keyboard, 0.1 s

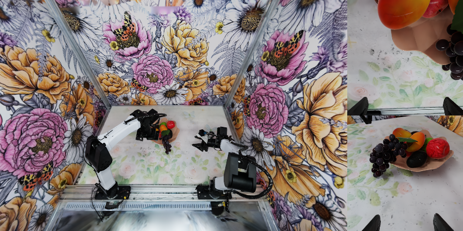R 149 761 415, -85 42 33, 37 1 93, 63. L -159 733 411, 2 100 2, 100 -2 -3, 94. Camera 889, 0 76 65, 100 0 0

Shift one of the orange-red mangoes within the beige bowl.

L> a11 f2 i2 e4 l3 x1
